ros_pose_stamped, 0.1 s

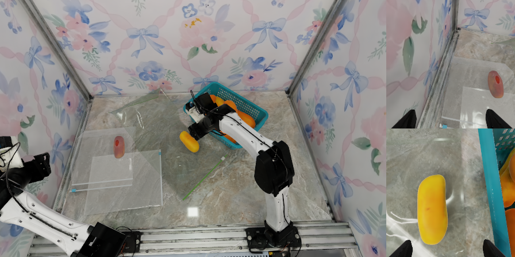R 423 -33 130, 33 30 -89, 63 -78 -3, 68. L 210 494 318, 82 20 -54, 25 -97 1, 74. Camera -85 -2 918, 55 -1 -84, -3 -100 -1
right_pose: {position: {x: 0.4227, y: -0.0332, z: 0.1305}, orientation: {x: -0.918, y: -0.322, z: -0.212, w: 0.090}}
right_gripper: {position: 0.0680}
left_pose: {position: {x: 0.2100, y: 0.4942, z: 0.3179}, orientation: {x: -0.869, y: -0.113, z: -0.478, w: 0.055}}
left_gripper: {position: 0.0735}

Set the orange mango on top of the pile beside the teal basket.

right_pose: {position: {x: 0.4357, y: -0.0714, z: 0.1568}, orientation: {x: -0.921, y: -0.306, z: -0.218, w: 0.101}}
right_gripper: {position: 0.0748}
left_gripper: {position: 0.0747}
